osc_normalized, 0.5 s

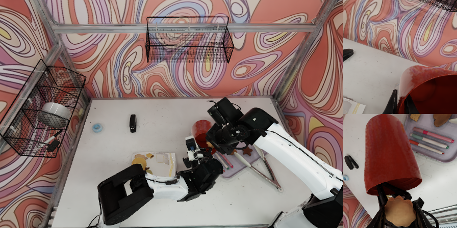R 274 -81 254, 33 22 -92, -59 -71 -38, 40. L 317 -17 193, 99 13 -9, 15 -95 28, 11. Camera -109 71 890, 64 0 -77, -1 -100 -1

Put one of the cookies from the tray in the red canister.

[0.042, 0.039, -0.122, 0.003, -0.003, 0.000, 0.36, 0.000, 0.000, 0.000, 0.000, 0.000, 0.000, 0.99]
